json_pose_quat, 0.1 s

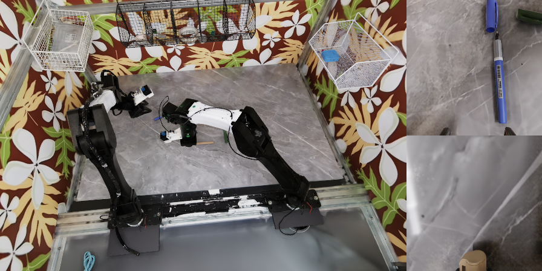R 289 81 22, 0 4 -100, 100 -1 0, 17. L 466 259 84, 35 -59 -73, -92 -36 -14, 37. Camera -169 43 857, 51 -3 -86, -9 -100 -2
{"right": {"position": [0.289, 0.081, 0.022], "rotation": [0.012, -0.712, -0.702, -0.014], "gripper": 0.017}, "left": {"position": [0.466, 0.259, 0.084], "rotation": [0.147, 0.754, -0.546, 0.336], "gripper": 0.037}}

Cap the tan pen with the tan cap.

{"right": {"position": [0.290, 0.076, 0.015], "rotation": [0.002, -0.712, -0.702, 0.001], "gripper": 0.000}, "left": {"position": [0.444, 0.261, 0.063], "rotation": [0.173, 0.779, -0.533, 0.283]}}
